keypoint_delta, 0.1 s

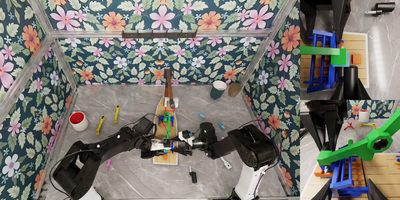R 122 841 384, -97 25 5, 6 1 100, 55. L 36 828 338, 57 82 0, -5 3 -100, 22. Camera 900, 0 78 63, 100 0 0

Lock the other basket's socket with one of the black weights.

R500500499499499487501501513 L498501497501501491501498518
